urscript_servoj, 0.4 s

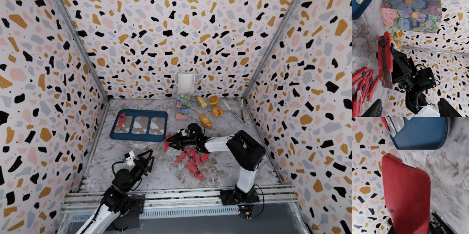R joints 36 108 50 32 -41 95, 304 59 103, 15 93 -33, -44 -24 -87, 32. L joints -35 12 1 7 3 -97, 202 151 167, 78 -62 -7, 14 6 99, 62. Camera -113 73 882, 61 -8 -79, -9 -100 3
servoj([0.6350, 1.8900, 0.8670, 0.5623, -0.7220, 1.6648]) # right
rq_move(173) # right
servoj([-0.6167, 0.2116, 0.0155, 0.1176, 0.0529, -1.6877]) # left
rq_move(94) # left

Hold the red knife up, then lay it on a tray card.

servoj([0.6477, 1.9582, 0.8490, 0.9153, -0.7340, 1.8143]) # right
rq_move(255) # right
servoj([-0.6635, 0.9003, 0.0220, 0.7325, -0.0116, -1.7721]) # left
rq_move(92) # left
